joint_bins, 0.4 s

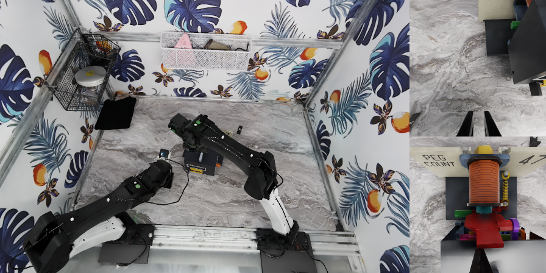R joints 54 129 129 -79 23 64, 333 39 168, 41 -8 -91, -22 -98 -1, 0. L joints -42 55 27 -20 -21 -21, 238 173 107, 70 -14 -70, -21 -98 -2, 11. Camera -144 17 936, 56 0 -83, 3 -100 2

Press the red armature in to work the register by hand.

128 128 127 130 128 129 0 128 128 128 128 128 128 29
